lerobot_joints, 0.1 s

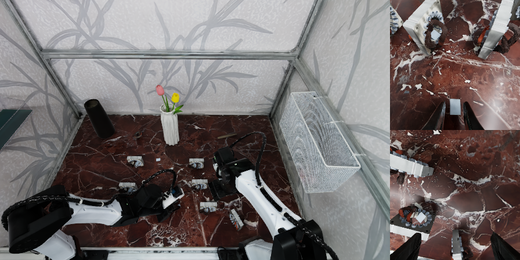R joints 20 73 53 -61 4 -2, 225 -237 108, 18 0 -98, 34 -94 6, 87. L joints -57 95 34 20 5 6, 196 -39 32, 31 -67 -67, -91 -41 0, 24. Camera -102 -110 867, 64 -1 -76, 0 -100 1
{"right_j1.pos": 19.7, "right_j2.pos": 72.9, "right_j3.pos": 53.3, "right_j4.pos": -60.6, "right_j5.pos": 3.6, "right_j6.pos": -1.9, "right_grip.pos": 92, "left_j1.pos": -57.3, "left_j2.pos": 95.3, "left_j3.pos": 34.1, "left_j4.pos": 20.5, "left_j5.pos": 5.3, "left_j6.pos": 5.9, "left_grip.pos": 25}

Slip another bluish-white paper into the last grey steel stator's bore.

{"right_j1.pos": 17.6, "right_j2.pos": 69.9, "right_j3.pos": 51.4, "right_j4.pos": -69.4, "right_j5.pos": 0.6, "right_j6.pos": -7.3, "right_grip.pos": 93, "left_j1.pos": -57.2, "left_j2.pos": 96.5, "left_j3.pos": 32.1, "left_j4.pos": 23.5, "left_j5.pos": 5.4, "left_j6.pos": 5.9, "left_grip.pos": 26}
